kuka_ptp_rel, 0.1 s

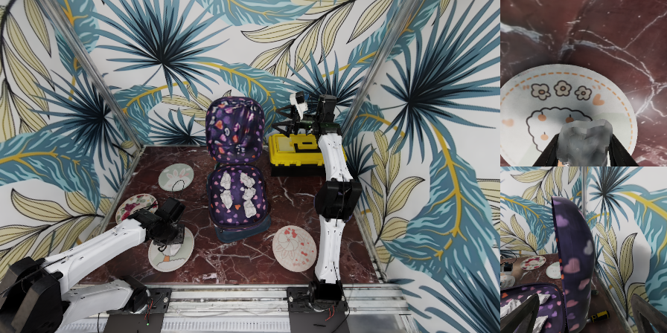R joints -5 137 144 -24 -79 -18, 567 -179 344, 26 96 -6, 97 -26 1, 93. L joints -27 74 40 -48 -6 -33, 200 220 40, 15 2 -99, 10 -100 0, 45. Camera -38 -61 799, 62 -2 -78, -1 -100 1

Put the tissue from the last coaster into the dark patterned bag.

R: PTP_REL {A1 -0.06, A2 -0.10, A3 -0.22, A4 0.39, A5 -0.15, A6 0.07}
R: GRIP(93.8)
L: PTP_REL {A1 -0.01, A2 0.03, A3 -0.02, A4 0.09, A5 0.00, A6 -0.02}
L: GRIP(37.8)
